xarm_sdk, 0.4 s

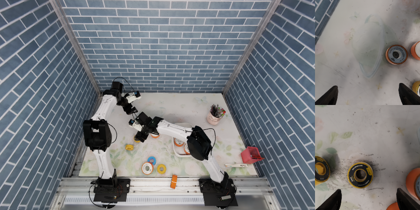R 301 160 71, 19 44 -88, 92 -39 0, 80. L 467 210 168, 33 -49 -81, -90 -43 -10, 92. Camera -115 50 901, 63 -1 -78, 0 -100 1
right.set_servo_cartesian([301.4, 159.5, 71.2, 179.7, -28.6, 67.2])
right.set_gripper_position(729)
left.set_servo_cartesian([466.9, 210.4, 167.7, -172.7, -35.5, -68.8])
left.set_gripper_position(842)

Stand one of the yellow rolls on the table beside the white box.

right.set_servo_cartesian([294.9, 164.1, 70.5, 180.4, -28.9, 68.2])
right.set_gripper_position(720)
left.set_servo_cartesian([466.2, 210.9, 170.2, -172.2, -35.5, -69.0])
left.set_gripper_position(850)
